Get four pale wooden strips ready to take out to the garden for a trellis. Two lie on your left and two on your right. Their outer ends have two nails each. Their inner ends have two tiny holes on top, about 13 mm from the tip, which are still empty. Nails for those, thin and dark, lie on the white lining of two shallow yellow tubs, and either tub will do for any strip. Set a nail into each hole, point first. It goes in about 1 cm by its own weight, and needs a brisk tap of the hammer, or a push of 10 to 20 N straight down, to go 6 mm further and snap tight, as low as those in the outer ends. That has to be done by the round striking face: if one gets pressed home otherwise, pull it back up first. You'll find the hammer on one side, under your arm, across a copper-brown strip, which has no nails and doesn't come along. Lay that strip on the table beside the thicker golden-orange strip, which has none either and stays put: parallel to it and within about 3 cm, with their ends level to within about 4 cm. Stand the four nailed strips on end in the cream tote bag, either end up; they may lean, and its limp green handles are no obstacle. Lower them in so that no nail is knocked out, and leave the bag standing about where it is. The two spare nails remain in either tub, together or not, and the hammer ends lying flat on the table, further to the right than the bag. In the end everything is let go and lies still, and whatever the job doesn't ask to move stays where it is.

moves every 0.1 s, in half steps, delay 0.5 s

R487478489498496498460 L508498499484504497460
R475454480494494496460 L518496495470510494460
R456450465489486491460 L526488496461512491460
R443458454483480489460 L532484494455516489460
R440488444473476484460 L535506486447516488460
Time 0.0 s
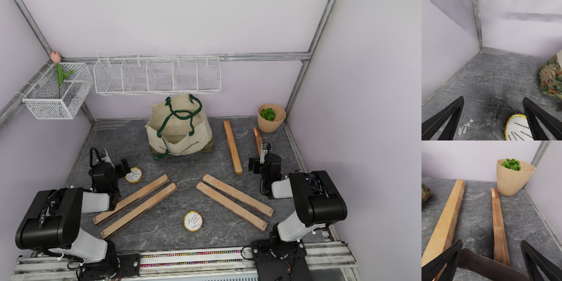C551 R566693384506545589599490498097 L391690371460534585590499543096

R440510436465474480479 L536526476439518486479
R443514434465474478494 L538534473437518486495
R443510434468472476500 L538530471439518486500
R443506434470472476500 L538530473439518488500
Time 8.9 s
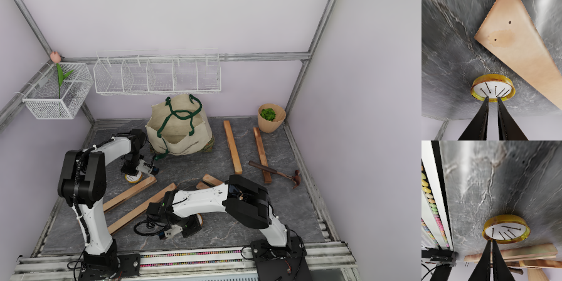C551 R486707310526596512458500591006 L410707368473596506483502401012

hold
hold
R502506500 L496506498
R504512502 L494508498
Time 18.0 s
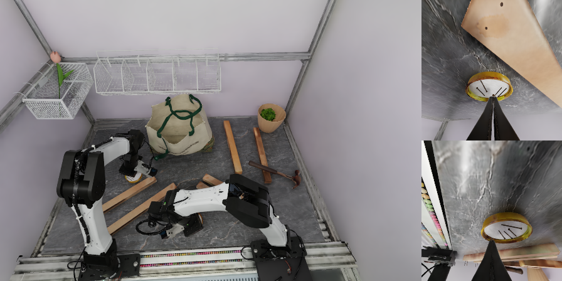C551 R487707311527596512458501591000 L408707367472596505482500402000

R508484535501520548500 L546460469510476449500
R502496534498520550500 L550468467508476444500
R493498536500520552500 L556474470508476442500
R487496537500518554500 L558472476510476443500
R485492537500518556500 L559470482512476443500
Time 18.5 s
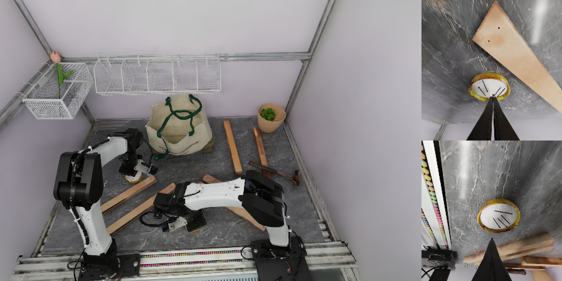C551 R489700315515598511464495593000 L411705366482598507484504401000

R483490539502518558500 L559468486514476441500
R483490541502518558500 L559470488514474441500
R481490541502518560500 L559470490514474439500
R479488543502518560500 L559468494514476439500
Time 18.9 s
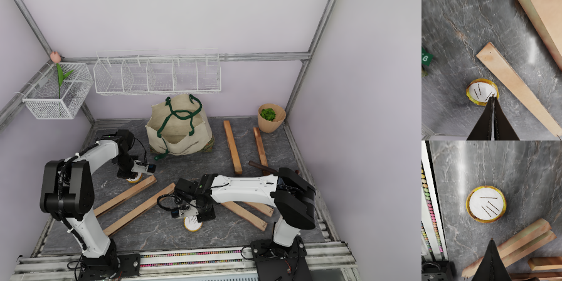C551 R494697320494599510477489597000 L416702360505600508496509400000

R479486541504518562500 L558468496516476439500
R479484543504518562500 L558466496516476439500
R479482543503518564500 L558466496516476439500
R479478545503520564500 L556464500518476439500
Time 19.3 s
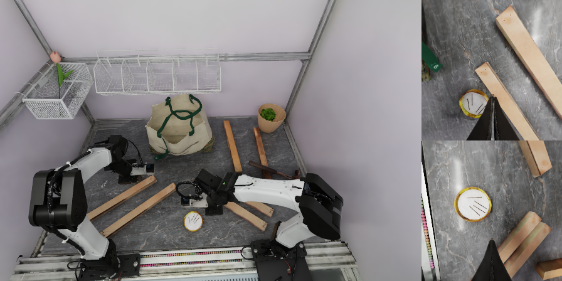C551 R498695326470595513492484599000 L424701354529595514510511401000

R479476545503520564500 L554464504518476439500
R481472547505518567500 L552462504520476439500
R481470549507518569500 L552460506520476437500
R483468549507518569500 L550460507522476437500
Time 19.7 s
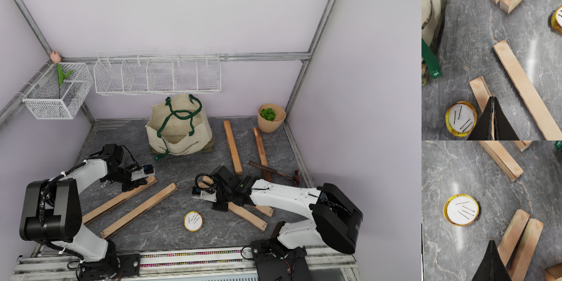C551 R500695332449584518508484598000 L432700349550584521524510403000

R483466547507518569500 L549458509522478437500
R479472545508516561500 L547462517524482448500
R477474538510512553500 L544462527525488458500
R474472534513508545500 L538464533524490466500
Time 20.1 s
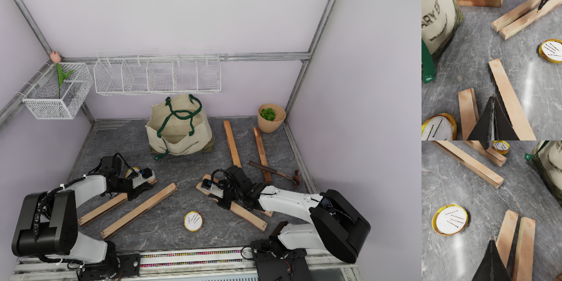C551 R503696338433569525524488596000 L440701345566568531538505408000

R478466525513506537500 L524466532520494475500
R481466519514504529500 L516470527517496483500
R483472513513502521500 L512472527517498489500
R485488507509500515500 L515486519513500493500
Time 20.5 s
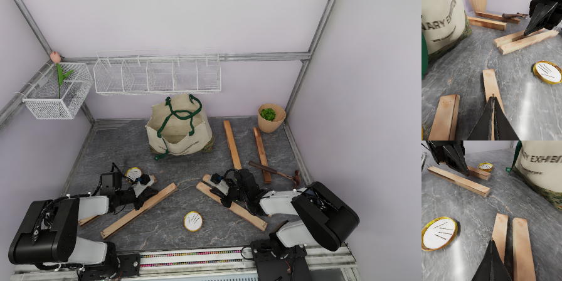C551 R504698344422553533537497593000 L447703341576550542550497414000

R488500505505500510500 L513496513508502495500
R488504505503502508500 L511498513508500495500
R488500505503500508500 L509498515508500497500
R488494505505500508500 L507494513508500497500
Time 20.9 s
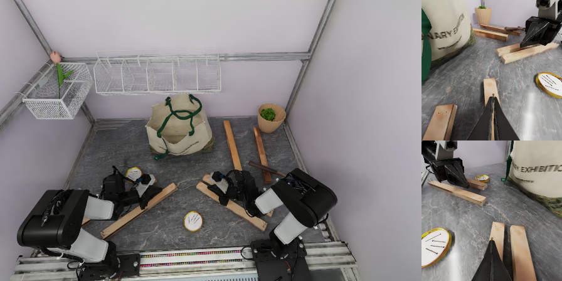C551 R502697348417541537540499592000 L450702344578540548554496416000

R490488505505502508500 L505490512508498499500
R492486505505502508500 L503488512508498499500
R492488503505502508500 L503490510506498498500
R494490504505502508500 L501492508506498498500
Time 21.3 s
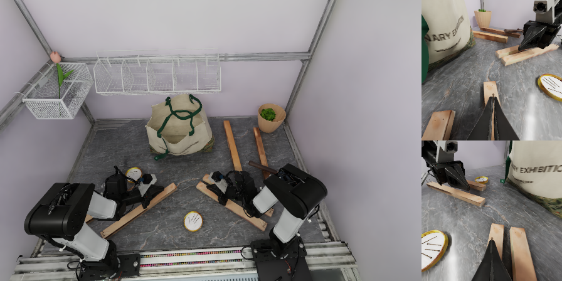C551 R501699349416540537540499592000 L452703345579538547553496415000

R494490504503502508500 L501492508
R496492504504502506500 L500494506
R498490502504502504500 L500496504
R500494500
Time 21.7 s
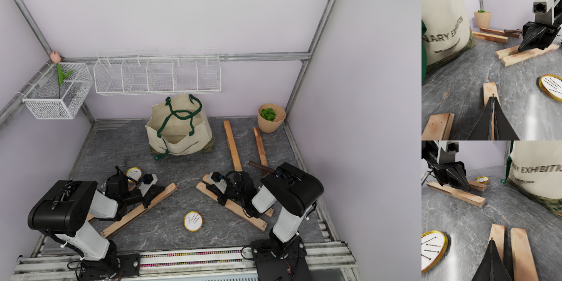C551 R500699349416539537540499592000 L453704345580537548553496415000

hold
R502504498
R502506496
R502506496
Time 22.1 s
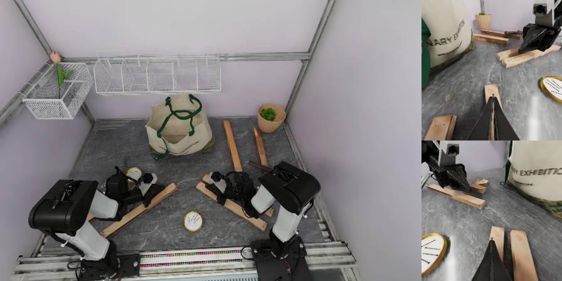C551 R499698349415536538541499591000 L453703347580536549553498415000

R502506496
R502504498
hold
hold
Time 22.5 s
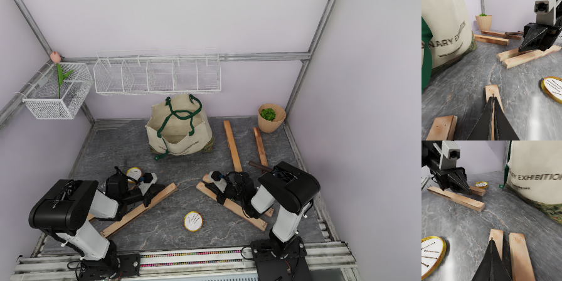C551 R499697350415535539541498591000 L453702347579535549553498415000

R492508505 L512506503
R481514511 L524510508
R475514516 L529510512
R470502524 L525504518
R474490526506502506500 L518494523506496498500
R480486523506502506500 L512488525508496499500
R483488519506500506500 L510486527508496499500
